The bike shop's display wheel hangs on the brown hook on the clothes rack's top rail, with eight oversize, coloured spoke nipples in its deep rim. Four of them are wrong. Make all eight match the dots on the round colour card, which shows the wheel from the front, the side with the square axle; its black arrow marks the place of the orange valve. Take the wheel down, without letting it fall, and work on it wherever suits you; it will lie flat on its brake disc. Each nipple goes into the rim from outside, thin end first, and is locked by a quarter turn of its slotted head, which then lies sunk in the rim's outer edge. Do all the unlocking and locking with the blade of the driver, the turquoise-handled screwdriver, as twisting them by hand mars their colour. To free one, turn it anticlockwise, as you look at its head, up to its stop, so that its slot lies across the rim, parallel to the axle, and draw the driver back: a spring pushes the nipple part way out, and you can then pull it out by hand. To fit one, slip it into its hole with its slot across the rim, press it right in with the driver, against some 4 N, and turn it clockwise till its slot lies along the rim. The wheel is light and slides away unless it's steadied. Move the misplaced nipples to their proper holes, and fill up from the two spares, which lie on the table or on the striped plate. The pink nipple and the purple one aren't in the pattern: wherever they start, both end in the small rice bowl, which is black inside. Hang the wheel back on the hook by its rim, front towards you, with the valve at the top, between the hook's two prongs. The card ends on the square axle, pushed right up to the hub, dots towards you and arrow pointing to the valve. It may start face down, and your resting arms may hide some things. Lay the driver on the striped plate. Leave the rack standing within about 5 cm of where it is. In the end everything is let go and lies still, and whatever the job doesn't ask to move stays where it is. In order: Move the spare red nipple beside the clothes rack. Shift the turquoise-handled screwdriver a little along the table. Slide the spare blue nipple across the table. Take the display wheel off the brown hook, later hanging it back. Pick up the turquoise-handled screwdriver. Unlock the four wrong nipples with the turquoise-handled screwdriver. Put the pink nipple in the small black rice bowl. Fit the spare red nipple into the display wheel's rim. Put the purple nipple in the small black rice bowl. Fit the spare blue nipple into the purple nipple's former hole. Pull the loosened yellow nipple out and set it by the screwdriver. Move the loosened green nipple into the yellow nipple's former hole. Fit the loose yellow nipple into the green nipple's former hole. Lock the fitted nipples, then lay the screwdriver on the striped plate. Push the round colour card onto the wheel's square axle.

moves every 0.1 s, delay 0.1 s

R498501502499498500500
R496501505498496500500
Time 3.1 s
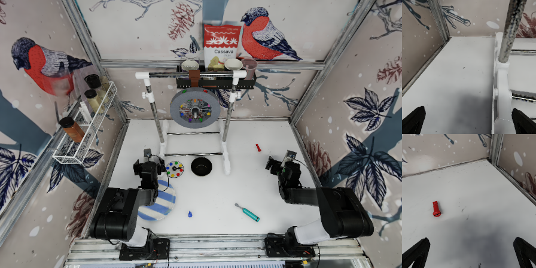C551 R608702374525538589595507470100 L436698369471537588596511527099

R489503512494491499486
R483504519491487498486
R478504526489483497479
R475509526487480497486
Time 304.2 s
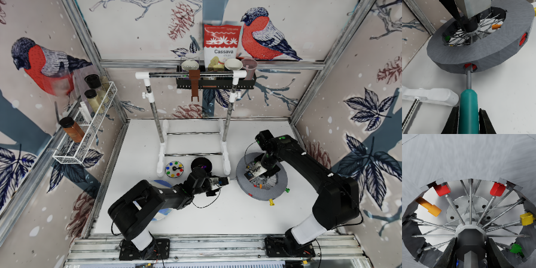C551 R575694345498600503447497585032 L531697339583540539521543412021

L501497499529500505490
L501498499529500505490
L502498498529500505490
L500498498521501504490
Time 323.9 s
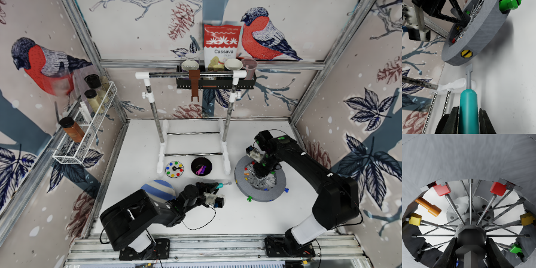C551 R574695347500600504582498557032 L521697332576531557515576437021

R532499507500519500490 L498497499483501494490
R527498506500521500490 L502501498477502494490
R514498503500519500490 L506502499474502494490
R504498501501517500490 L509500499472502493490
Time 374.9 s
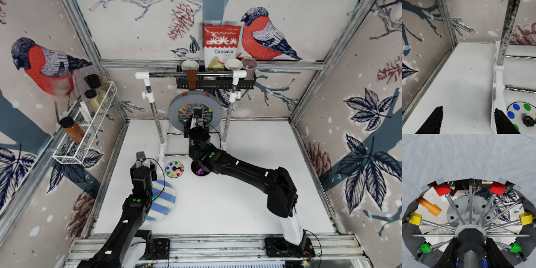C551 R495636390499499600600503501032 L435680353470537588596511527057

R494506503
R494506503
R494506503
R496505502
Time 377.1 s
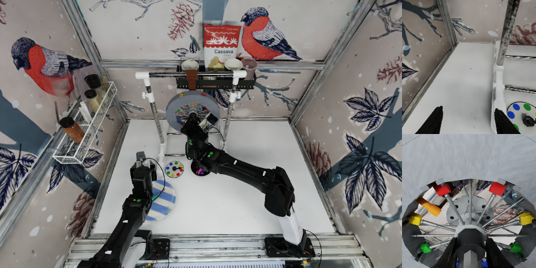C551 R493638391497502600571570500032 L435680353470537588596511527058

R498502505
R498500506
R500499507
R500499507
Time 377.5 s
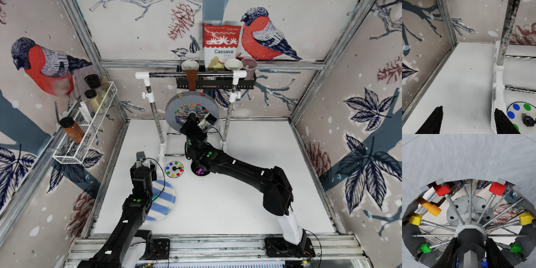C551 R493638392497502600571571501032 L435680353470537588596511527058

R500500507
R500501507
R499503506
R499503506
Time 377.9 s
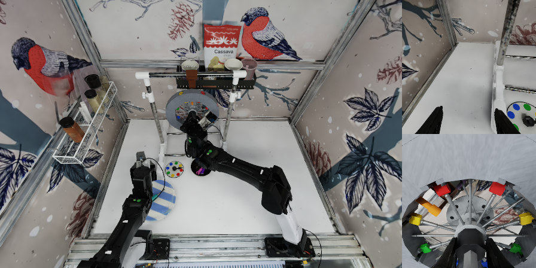C551 R493637394497501600570571501032 L435680353470537588596511527058

R499504507
R499503507
R499503507
R500503506
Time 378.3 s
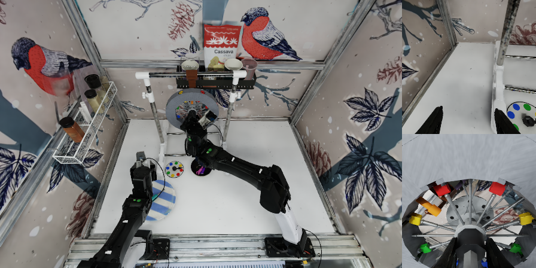C551 R493638396497501600570571501032 L435680353470537588596511527058

R500502504
R500502503
R499502502
R499502501
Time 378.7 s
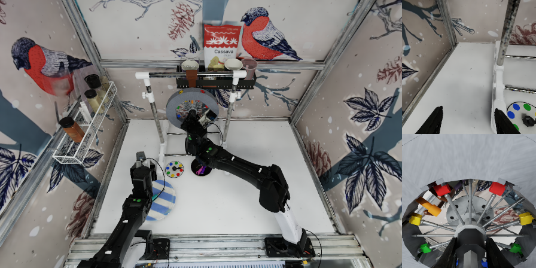C551 R493638397497502600570571501032 L435680353470537588596511527058

hold
hold
hold
hold
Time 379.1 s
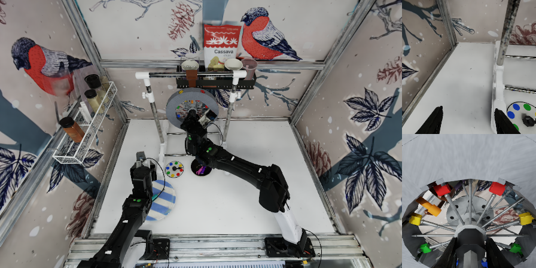C551 R493638397497502600570571501032 L435680353470537588596511527058

hold
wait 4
R500499500500500501490
R500500501
R500500501500500502490
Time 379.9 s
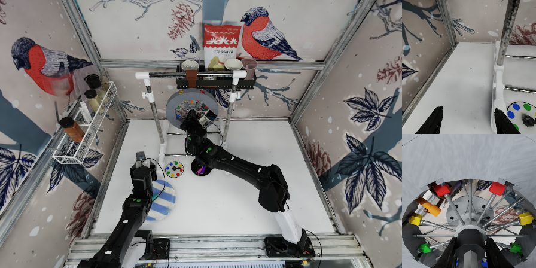C551 R492639397497502600570572501032 L435680353470537588596511527058

R500500502
R500501503499500502490
R500501504
R499502505
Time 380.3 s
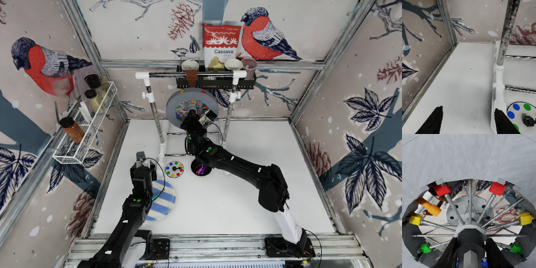C551 R493638398497502600568573500032 L435680353470537588596511527058

R499503505
R499504505
R499504503
R499502502
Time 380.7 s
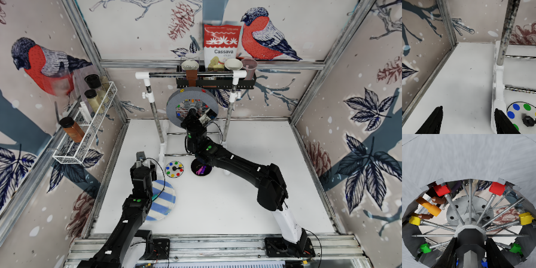C551 R493639400497503600568573500032 L435680353470537588596511527058

hold
hold
hold
hold
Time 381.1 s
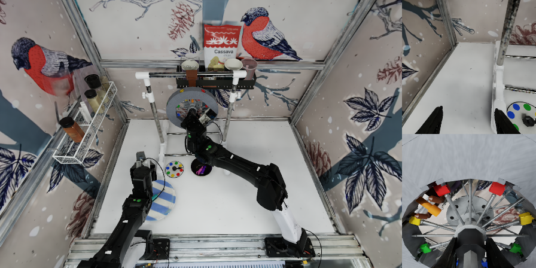C551 R492639400497503600568573500032 L435680353470537588596511527058

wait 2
R500500500
R500501501
hold
R500502503
R500501505
R500501506
R500500506
R500500505
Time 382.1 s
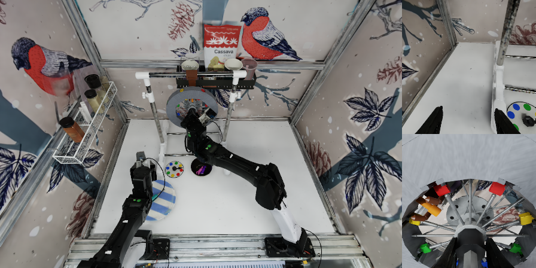C551 R492640402497503600568573500032 L435680353470537588596511527058

R500501505
R500501505
R500502506
R500501505
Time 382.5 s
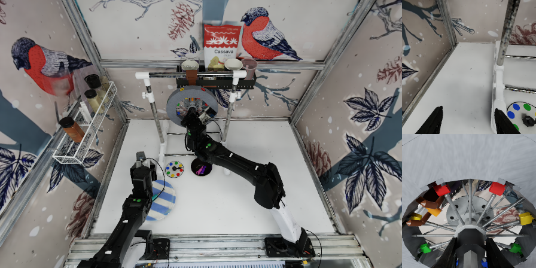C551 R492640403497503600568574500032 L435680353470537588596511527058

R500501504
hold
hold
hold
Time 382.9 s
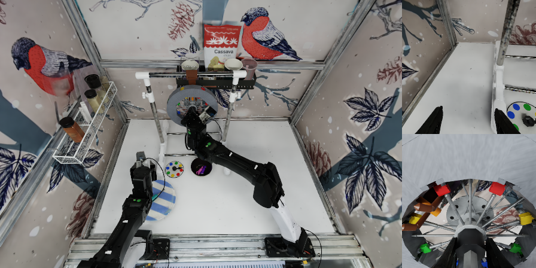C551 R492640404497503600568573500032 L435680353470537588596511527058

hold
R499501500
R500502500
R500505500
R500508500
R500508500
R500510500
R500511500
R500511500
R500509500
R501507500
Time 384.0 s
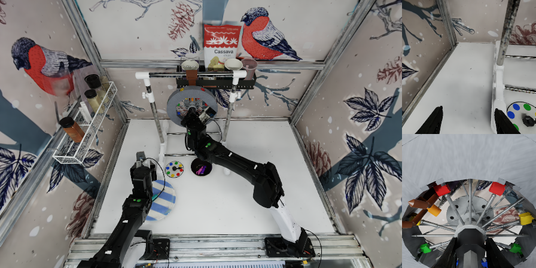C551 R492641404497503600568573500032 L435680353470537588596511527058

R501507500
R501506500
hold
hold
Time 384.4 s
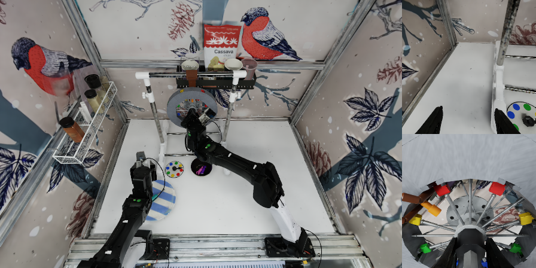C551 R492643404497503600568574500032 L435680353470537588596511527058

R501500500500500499528
R501500500500500499528
R501500499500500499525
R500507499498500496500
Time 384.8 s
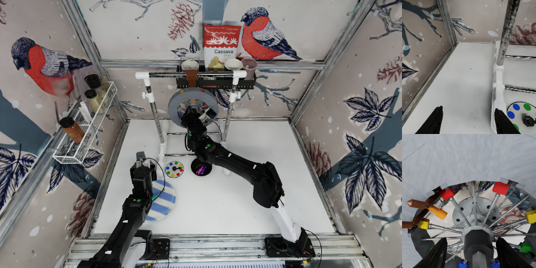C551 R492640404497499600565576503058 L435680353470537588596511527058

R500509499497500495500
R500510499496500495500
R500509496497500495500
R500507493497500496500
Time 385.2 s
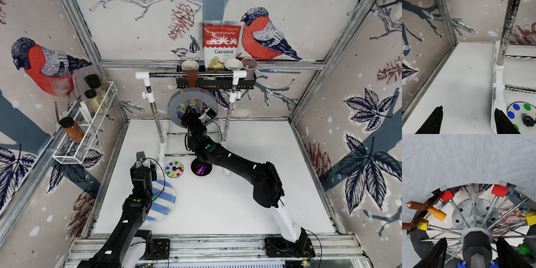C551 R492642404497500600566575502058 L435680353470537588596511527058

R501504484498500497500
R503499477
R501496468
R499491462
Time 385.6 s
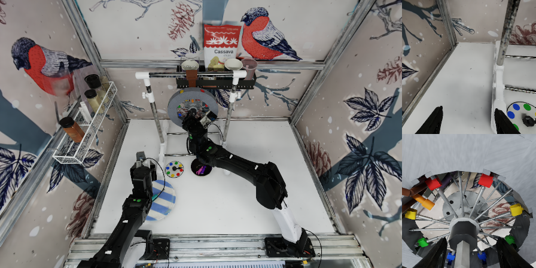C551 R494646400496504600570572500058 L435680353470537588596511527058

R500490460502501503500
R502492463502502503500
R504493469502503503500
R504494475502503503500
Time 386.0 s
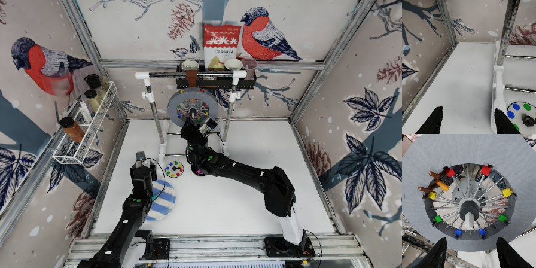C551 R493644387494504600569572501058 L435680353470537588596511527058

R504495482502503502500
R503496485502503502500
R503496486501503502500
R502497486
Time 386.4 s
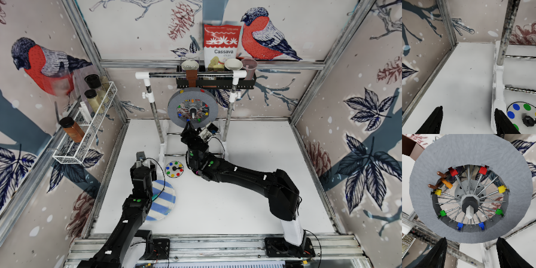C551 R493644383495503600569573501058 L435680353470537588596511527058

R502496486
R502496487
R502497488
R502498489
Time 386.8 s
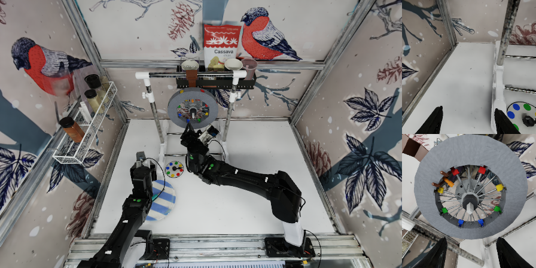C551 R494643379495503600569573501058 L435680353470537588596511527058

R501498492
R501497495
R501497496
R501497497
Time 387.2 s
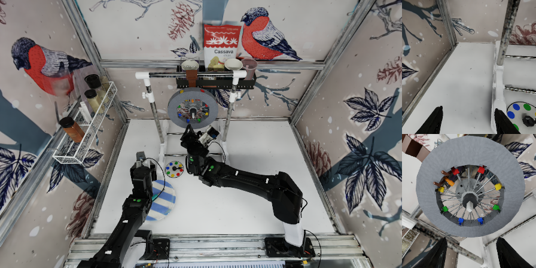C551 R494644378496503600569573501058 L435680353470537588596511527058

R501497497
R500498497
R500498498
hold
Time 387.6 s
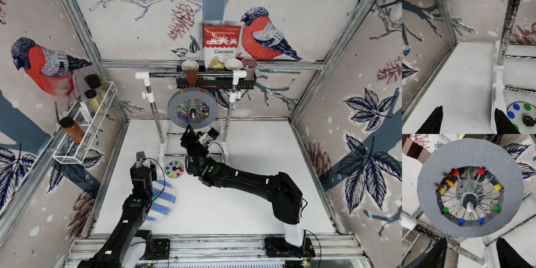C551 R494643377497502600568573500058 L435680353470537588596511527058

hold
hold
R507502499500500499500 L502502501497502501500
R513505498499500498500 L504504502495503501500
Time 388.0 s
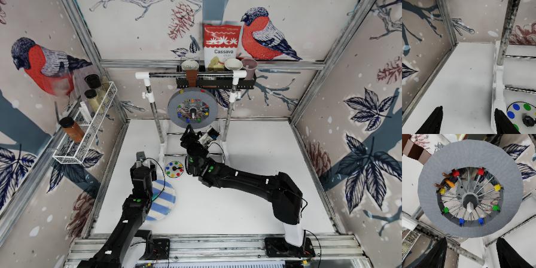C551 R494643377497502600568573500058 L435680353470537588596511527058

R526510496497500495500 L507507503490505501500
R535512496496501494500 L511509505487507501500
R537513496496501493500 L512508506486508501500
R538515498495501493500 L513511504484509501500
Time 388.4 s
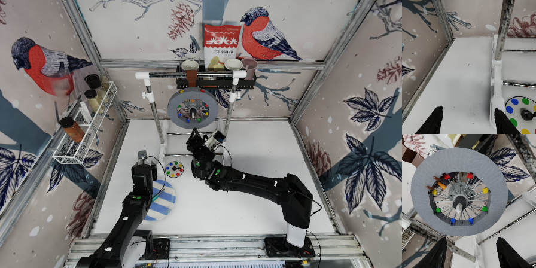C551 R504645374499505600571570498058 L437682355474544586597514522058

R537520498494500492500 L514514503483509502500
R538525497493500490500 L515515502482510502500
R525521499494499492500 L512512500486508501500
R525520499494499492500 L511512500486508501500
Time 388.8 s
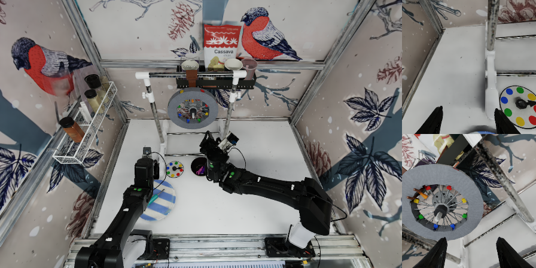C551 R518648372502509600575566493058 L441685356480557580598517512058

R527522498494499491500 L512511501485508501500
R536527496492499489500 L514512503484509501500
R527521498494499491500 L511509501487507501500
R526519498494499491500 L511511499487508501496
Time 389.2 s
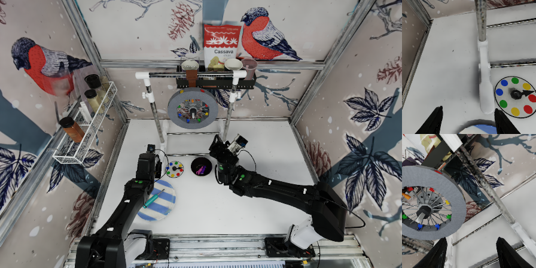C551 R528652371504513599578562489058 L444688358485566574598519503058

R528522497493498490500 L511512499485508501500
R535528496492499487500 L514513501483510502500
R526522498493499489500 L511509500487508501500
R526521498493499490500 L511510498487508501500
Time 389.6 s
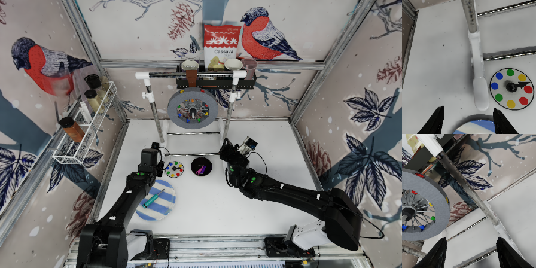C551 R539656369506516599581557486058 L447691359489575566598519494054

R528523497493498489500 L511512497485508501500
R536528494491498487500 L514513500483509501500
R527522497493498489500 L511510499486507501500
R525521497493498490500 L511511497486507501500
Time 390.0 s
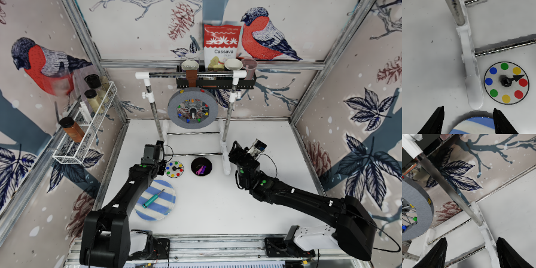C551 R550660368509519598584551482058 L450693361493582557597519485054

R527525497492498489500 L511511496485508501500
R535529495491498487500 L513513498482509501500
R526523497492499489500 L510511496486507501500
R524521496492498490500 L510512495485508501495
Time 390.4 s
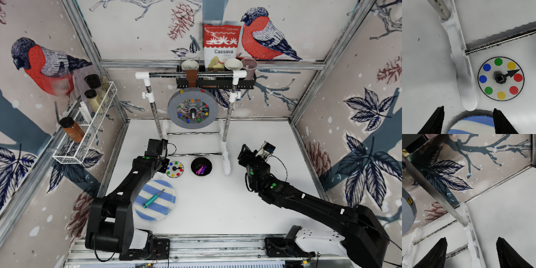C551 R561664366512523597587545479058 L452696362496588547596517477054

R527524496492497489500 L511512493484508501495
R536529494490498488500 L513513497482509501500
R526523496492498490500 L510511495485507501500
R522521496492497490500 L509512492484508501500
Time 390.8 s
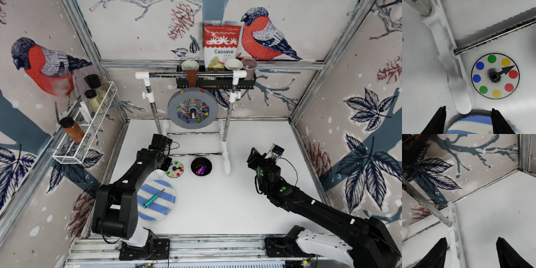C551 R572667365516525595589538475058 L455698364498593537594515468050

R525524496491497489500 L510512491483508501500
R535529494490497488500 L513513494481509501500
R526523496491498490500 L510511493484507500500
R522522495491496490500 L509512490483508500500
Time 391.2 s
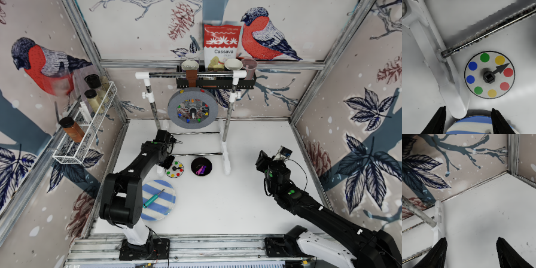C551 R583671363520528594591531472058 L459701365499597526591512460050

R523524496491496490500 L509512489482508501500
R534528494490497489500 L512513492480509501500
R525523495491497491500 L509512490483507501500
R520521496491495492500 L507510487485506501500
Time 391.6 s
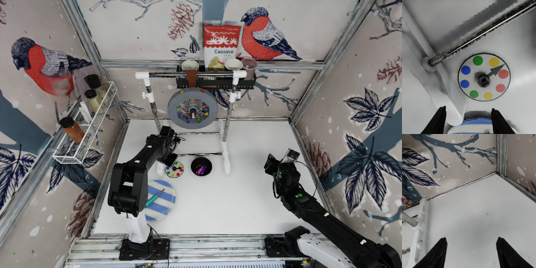C551 R594676361524531592592522468058 L462704368500599515588507453050

R517521497492494492500 L504507484487505501500
R521523496491495492500 L504506488488504500500
R519521496492496493500 L505506489489504500500
R512516498493495494500 L504507489489503500500
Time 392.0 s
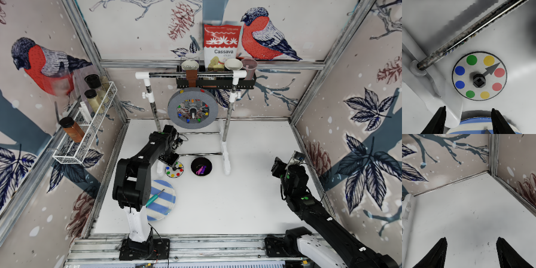C551 R601679360525534591594515468058 L462704367500600509586505450050

R505513499494495496500 L503506488490503500500
R504513499495495496500 L502505488492502500500
R504514499495496497500 L502504488493501500500
R506514499495497497500 L501503489493501500500
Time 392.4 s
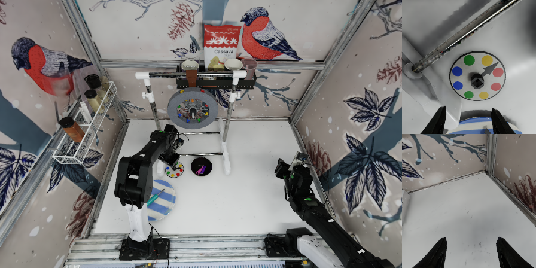C551 R604681359525535590594511469058 L463705367500600506586504448050

R506511500496497497500 L501503489493501500500
R506510500496497498500 L501503491494501500500
R506510500496497498500 L501503494496501500500
R504509500497497498500 L501501496
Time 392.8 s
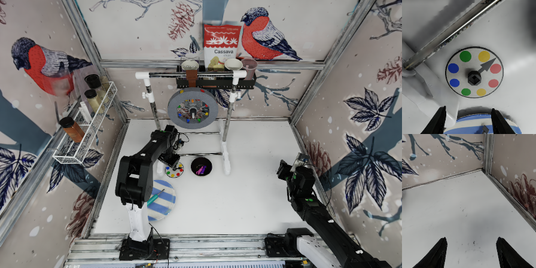C551 R607682359527536589594509468058 L463706364500600501585501448050

R501509501497497498500
R499508501497497499500
R498506502498497499500
R499506502
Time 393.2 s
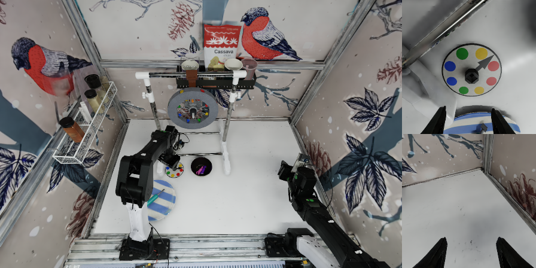C551 R608683358526537589595507469058 L463706364500600500585500447050

R499505502
R499506502
R499505502
R499504501
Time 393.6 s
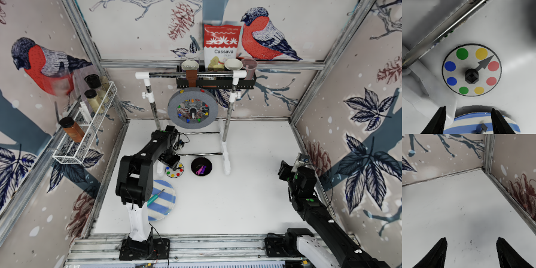C551 R608684359525538589595507470058 L463706364500600500585500447050

hold
hold
hold
hold
